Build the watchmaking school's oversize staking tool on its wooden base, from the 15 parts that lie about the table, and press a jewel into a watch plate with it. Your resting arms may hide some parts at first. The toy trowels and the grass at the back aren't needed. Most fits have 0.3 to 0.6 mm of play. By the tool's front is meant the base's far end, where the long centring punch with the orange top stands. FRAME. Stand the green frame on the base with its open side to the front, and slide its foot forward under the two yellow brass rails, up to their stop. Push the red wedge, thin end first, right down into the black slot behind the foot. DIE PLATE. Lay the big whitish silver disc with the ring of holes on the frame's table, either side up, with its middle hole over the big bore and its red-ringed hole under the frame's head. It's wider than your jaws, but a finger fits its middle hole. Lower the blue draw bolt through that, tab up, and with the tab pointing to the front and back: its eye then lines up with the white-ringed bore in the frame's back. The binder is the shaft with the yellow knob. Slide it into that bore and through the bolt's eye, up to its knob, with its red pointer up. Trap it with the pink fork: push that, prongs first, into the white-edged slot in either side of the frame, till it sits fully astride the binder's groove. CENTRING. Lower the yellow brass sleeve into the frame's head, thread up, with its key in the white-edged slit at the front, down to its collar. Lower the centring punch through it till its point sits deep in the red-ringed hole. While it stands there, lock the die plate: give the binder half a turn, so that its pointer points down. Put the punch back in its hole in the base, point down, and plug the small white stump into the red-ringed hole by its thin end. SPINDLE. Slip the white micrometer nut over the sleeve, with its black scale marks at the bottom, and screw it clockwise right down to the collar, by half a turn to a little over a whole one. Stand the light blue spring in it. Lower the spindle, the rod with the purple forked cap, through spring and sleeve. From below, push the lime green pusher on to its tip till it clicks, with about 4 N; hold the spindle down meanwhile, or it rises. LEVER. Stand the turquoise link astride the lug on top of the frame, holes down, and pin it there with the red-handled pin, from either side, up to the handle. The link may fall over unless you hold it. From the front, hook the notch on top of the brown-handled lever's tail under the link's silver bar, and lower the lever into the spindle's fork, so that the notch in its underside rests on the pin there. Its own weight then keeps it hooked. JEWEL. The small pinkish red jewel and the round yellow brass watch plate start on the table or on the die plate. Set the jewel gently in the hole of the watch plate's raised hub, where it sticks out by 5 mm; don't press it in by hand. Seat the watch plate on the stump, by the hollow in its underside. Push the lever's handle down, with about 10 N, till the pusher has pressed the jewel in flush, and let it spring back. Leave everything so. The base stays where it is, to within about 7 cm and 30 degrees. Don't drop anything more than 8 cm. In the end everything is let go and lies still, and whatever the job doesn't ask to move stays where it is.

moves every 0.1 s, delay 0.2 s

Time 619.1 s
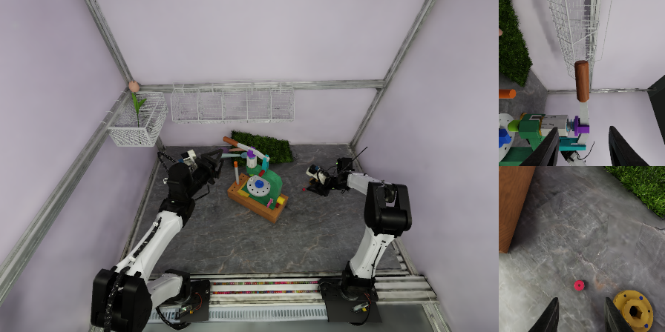C551 R569706387438571533545498589041 L474635376553501585502400499045

R500505497497499501500
R500504496497499501500
R499503497
R499501498
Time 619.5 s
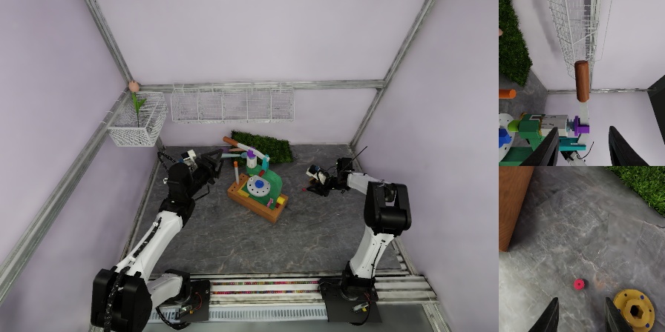C551 R570707387438572531545500590041 L474635376553501585502400499045

hold
hold
hold
hold
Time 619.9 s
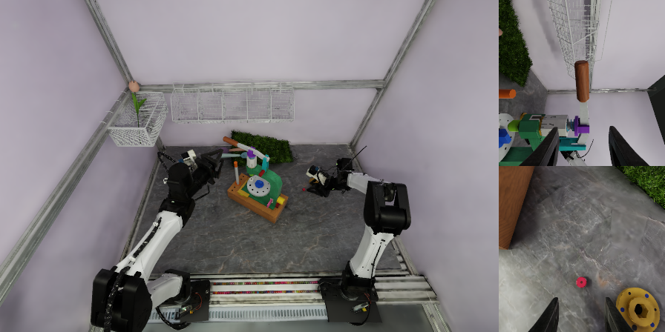C551 R570708386437572530544501590041 L474635376553501585502400499045

hold
hold
hold
hold
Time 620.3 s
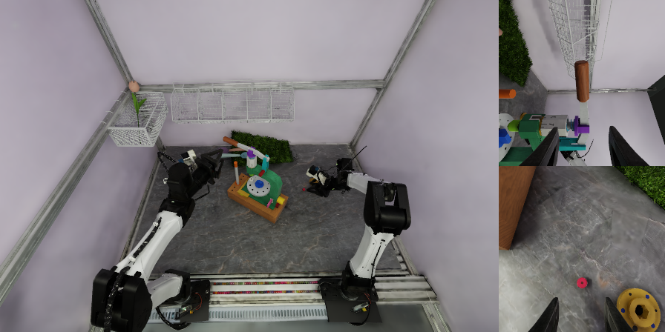C551 R570708386437571530544501590041 L474635376553501585502400499045

R498501503501501500500
R496503507502501500500
R493509509
R491513510
R490513508502501500500
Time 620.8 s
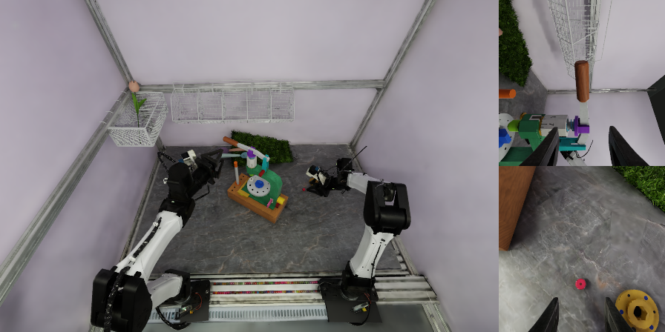C551 R569709388437571531544500590041 L474635376553501585502400499045

R490511506
R492510505
R494512501499502499500
R494515498497502499500
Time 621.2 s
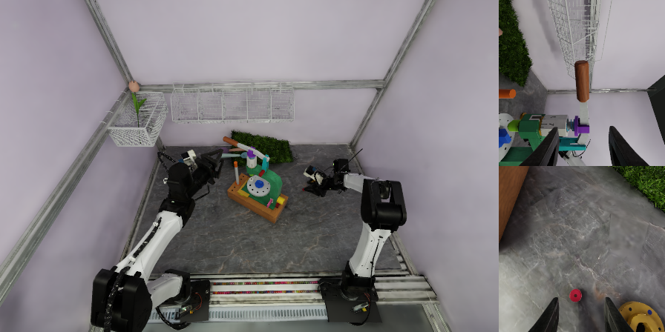C551 R567711390436570533544497590041 L474635376553501585502400499045

R495514497497502499500
R495514496497501499500
R495514494496501499500
R496513494496501499500
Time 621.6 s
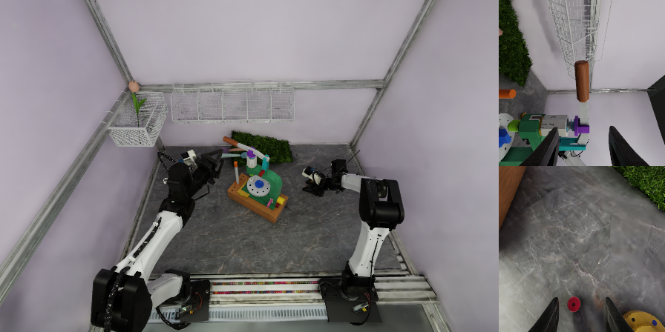C551 R566713391436569532543498590041 L474635376553501585502400499045

R496511494497501499500
R497508495497502499500
R498507495498502498500
R498507495498501498500
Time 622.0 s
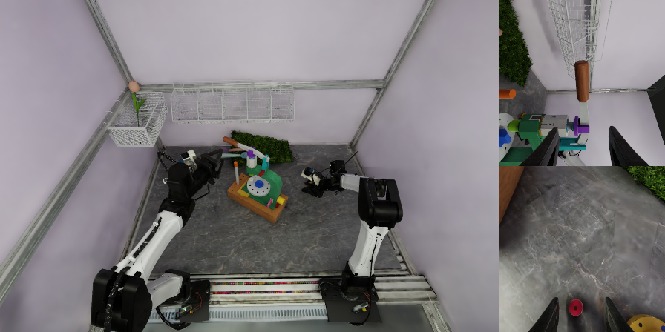C551 R565714390436570531543500590041 L474635376553501585502400499045

R498507495
R499505497
R501503499
R501502500
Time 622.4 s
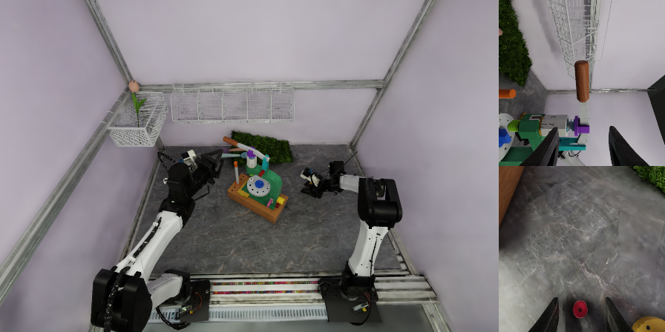C551 R565716389436571530543501590041 L474635376553501585502400499045

hold
hold
hold
R500499500500500501495
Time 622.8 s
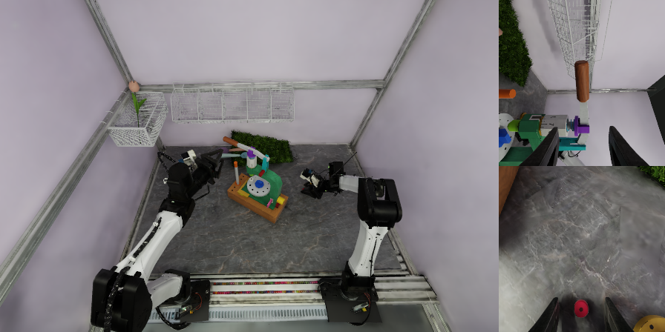C551 R565716389437572531544501590041 L474635376553501585502400499045

R500499500500500501495
R500499500500500501495
R499499500500500501495
R499499500500500501495
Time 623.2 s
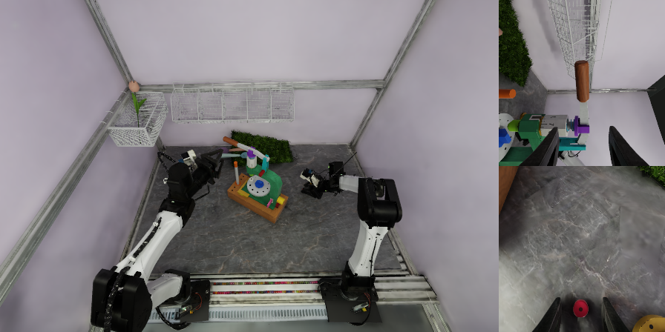C551 R565716389437572531544501590035 L474635376553501585502400499045

R500499499500500500495
R500500499500500500495
R500499499500500500495
R500499500500500500495
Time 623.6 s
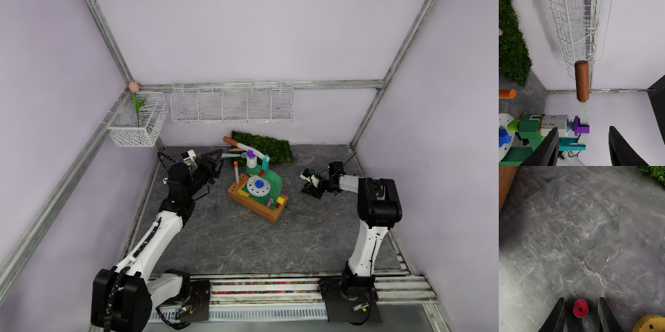C551 R565716389437572530544501590028 L474635376553501585502400499045

R500498501500500500495
R500498501500500500495
R500498501500500500495
R500498501500500500495
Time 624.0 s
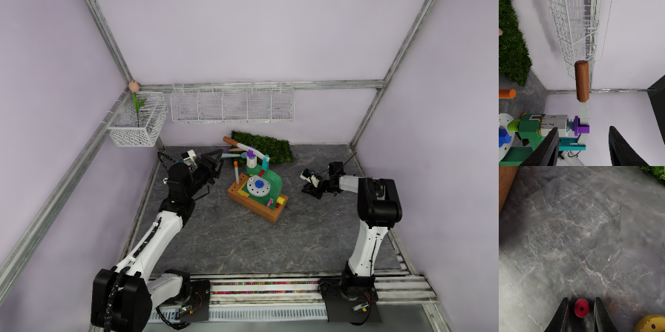C551 R565717389437572530544501590021 L474635376553501585502400499045

R500499501500500500495
R500499501500500500495
R500498501500500500495
R500498501500500500495
